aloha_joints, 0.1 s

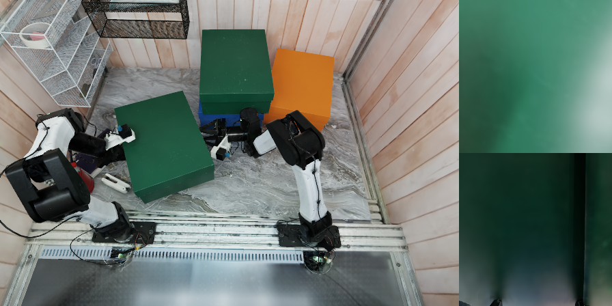R joints 32 125 56 61 -60 -84, 328 63 97, -2 100 -6, 24 7 97, 52. L joints 27 82 58 -74 34 94, 222 310 115, 14 -56 -82, -92 -39 11, 0. Camera -174 -43 860, 49 1 -87, 2 -100 0
[0.464, 1.437, 1.011, -1.296, 0.601, 1.642, 0.00, 0.558, 2.183, 0.979, 1.058, -1.048, -1.463, 0.57]

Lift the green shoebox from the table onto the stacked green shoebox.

[0.445, 1.428, 1.012, -1.290, 0.758, 1.627, 0.00, 0.594, 2.150, 0.985, 1.066, -1.100, -1.473, 0.56]
